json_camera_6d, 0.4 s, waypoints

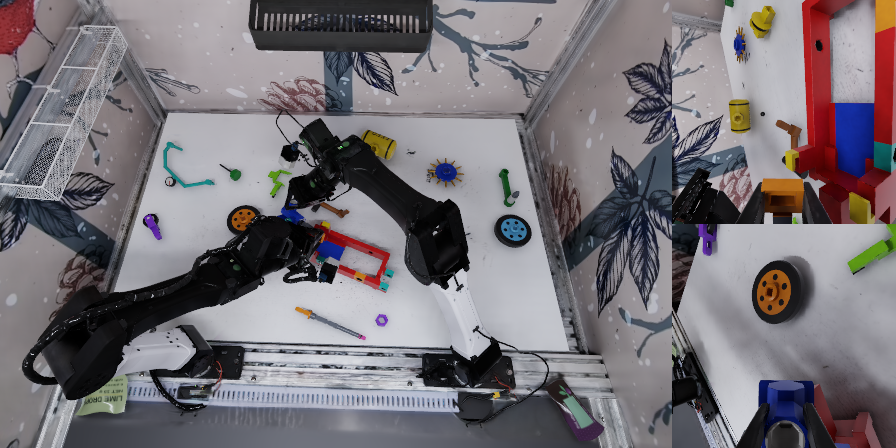R -103 -46 899, -62 42 66, 63 -25 74, 24. L -42 30 864, 61 -26 75, -28 81 51, 23. Camera 908, -1 -45 -89
{"right": {"position": [-0.103, -0.046, 0.899], "rotation": [-0.476, -0.872, 0.110, 0.625, -0.248, 0.740], "gripper": 0.024}, "left": {"position": [-0.042, 0.030, 0.864], "rotation": [0.740, 0.522, -0.424, -0.278, 0.811, 0.514], "gripper": 0.023}}

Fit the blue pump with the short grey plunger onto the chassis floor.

{"right": {"position": [-0.103, -0.047, 0.899], "rotation": [-0.476, -0.872, 0.110, 0.625, -0.248, 0.740], "gripper": 0.000}, "left": {"position": [-0.050, 0.024, 0.869], "rotation": [0.736, 0.530, -0.421, -0.285, 0.807, 0.517], "gripper": 0.000}}
